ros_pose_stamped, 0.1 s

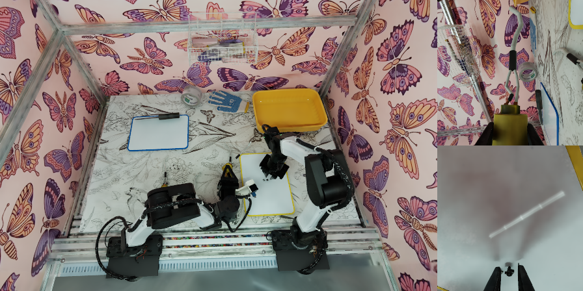R 252 -228 29, -9 8 -99, -60 -80 0, 16. L 250 -46 112, 100 -1 -2, -2 19 -98, 31. Camera -150 -9 974, 51 -1 -86, -4 -100 -1
right_pose: {position: {x: 0.2518, y: -0.2280, z: 0.0289}, orientation: {x: -0.947, y: 0.316, z: 0.057, w: 0.021}}
right_gripper: {position: 0.0161}
left_pose: {position: {x: 0.2496, y: -0.0463, z: 0.1123}, orientation: {x: -0.452, y: 0.554, z: -0.449, w: 0.536}}
left_gripper: {position: 0.0307}

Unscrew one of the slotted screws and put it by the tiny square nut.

right_pose: {position: {x: 0.2520, y: -0.2262, z: 0.0326}, orientation: {x: -0.947, y: 0.316, z: 0.058, w: 0.024}}
right_gripper: {position: 0.0157}
left_pose: {position: {x: 0.2496, y: -0.0461, z: 0.1121}, orientation: {x: -0.452, y: 0.554, z: -0.448, w: 0.537}}
left_gripper: {position: 0.0000}
